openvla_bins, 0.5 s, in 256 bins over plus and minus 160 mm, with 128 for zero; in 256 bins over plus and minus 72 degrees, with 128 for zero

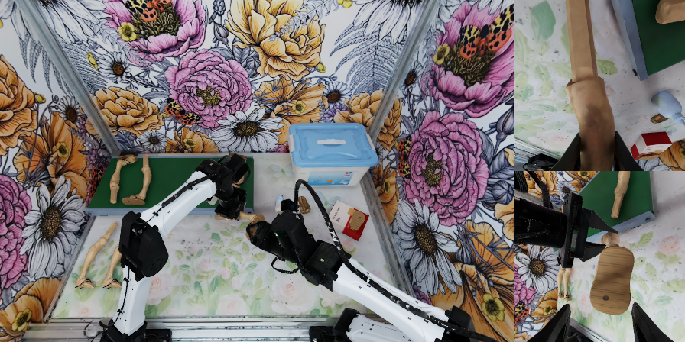R 1 176 742, -58 -10 81, 69 47 55, 57. L -62 148 875, 24 60 76, 43 -77 48, 29. Camera 901, 0 -65 -76

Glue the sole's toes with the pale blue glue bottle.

178 87 179 184 143 114 157 128 128 128 128 128 128 0
